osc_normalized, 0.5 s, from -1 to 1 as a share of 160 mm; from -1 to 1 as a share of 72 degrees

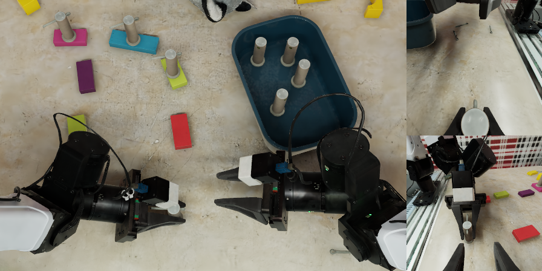R 196 -29 119, 10 96 -25, 99 -11 -2, 33. L 180 46 37, -3 -90 -44, -100 2 3, 20. Camera -2 0 853, 36 0 -93, 0 -100 0

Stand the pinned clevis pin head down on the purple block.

[0.484, -0.281, 0.100, -0.190, 0.060, -0.213, 0.27, 0.285, 0.227, 0.226, -0.015, -0.035, 0.060, 1.00]
